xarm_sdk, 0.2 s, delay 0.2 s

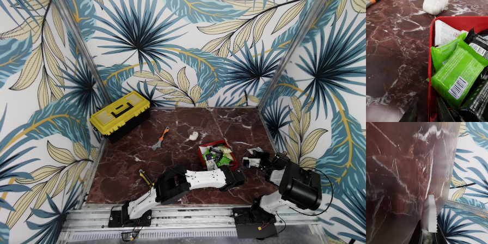R 321 -391 49, 87 14 -48, 47 7 88, 9. L 219 -87 61, 68 21 -70, 29 -96 -1, 21. Camera -109 70 895, 62 -3 -78, -2 -100 2
right.set_servo_cartesian([320.9, -391.2, 48.6, 118.4, 0.0, 98.9])
right.set_gripper_position(93)
left.set_servo_cartesian([219.3, -86.9, 61.2, -179.1, -45.5, 16.3])
left.set_gripper_position(211)

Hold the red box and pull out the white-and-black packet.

right.set_servo_cartesian([320.7, -391.4, 29.3, 118.7, -0.1, 98.9])
right.set_gripper_position(77)
left.set_gripper_position(220)
